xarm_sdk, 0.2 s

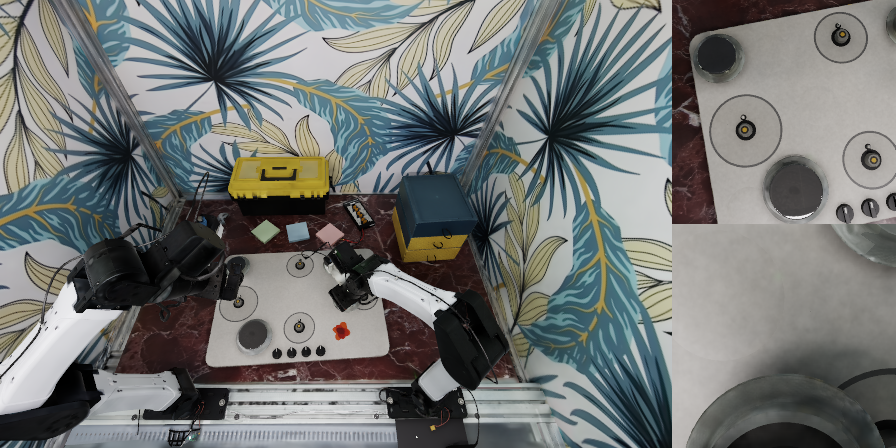R 262 -105 79, 22 17 -96, 62 -79 1, 62. L 188 175 339, 53 -9 -84, -17 -99 0, 94. Camera -113 -64 888, 62 -1 -78, -1 -100 1
right.set_servo_cartesian([261.7, -104.7, 79.0, 179.6, -16.0, 38.2])
right.set_gripper_position(564)
left.set_servo_cartesian([187.5, 174.6, 339.1, 180.0, -32.6, -9.5])
left.set_gripper_position(850)

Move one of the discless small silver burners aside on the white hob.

right.set_servo_cartesian([288.6, -95.8, 66.0, 179.6, -19.8, 36.6])
right.set_gripper_position(505)
left.set_servo_cartesian([187.7, 174.9, 339.1, 180.0, -32.6, -9.5])
